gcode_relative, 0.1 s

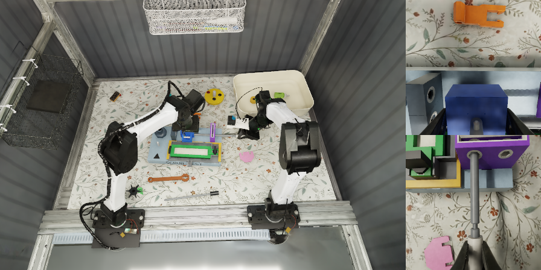R 324 -201 73, 3 51 -86, 100 -9 -2, 16. L 363 29 89, 28 -2 -96, -9 -100 -1, 60. Camera -182 -48 959, 50 1 -86, -3 -100 -3

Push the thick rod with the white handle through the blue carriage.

T1 G91 G1 X0.0 Y2.2 Z0.0 A0.0 B0.0 C0.0 S12.0
T2 G91 G1 X0.0 Y0.4 Z0.0 A0.1 B0.0 C0.0 S58.1
